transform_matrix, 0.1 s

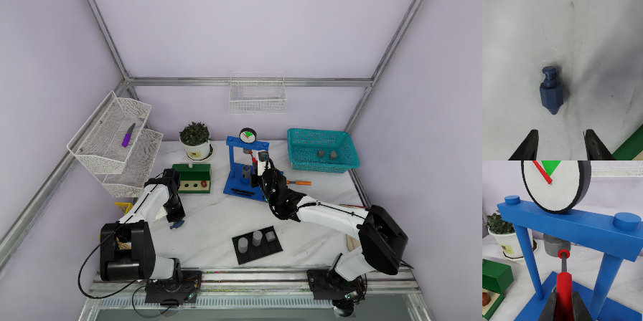R 374 -10 242, 94 28 -20, 29 -96 -1, 14. L 233 322 72, 2 6 -100, 90 44 4, 41. Camera -117 57 869, 63 -1 -77, -1 -100 0
right matrix: 0.195 0.287 0.938 0.374 0.047 -0.958 0.284 -0.010 0.980 -0.011 -0.201 0.242; gripper: 0.014
left matrix: -0.442 0.897 0.019 0.233 0.896 0.441 0.059 0.322 0.044 0.043 -0.998 0.072; gripper: 0.041

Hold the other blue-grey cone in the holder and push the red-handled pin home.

right matrix: 0.195 0.287 0.938 0.374 0.047 -0.958 0.284 -0.010 0.980 -0.011 -0.200 0.242; gripper: 0.000
left matrix: -0.448 0.894 -0.024 0.223 0.892 0.448 0.058 0.321 0.063 0.005 -0.998 0.071; gripper: 0.042
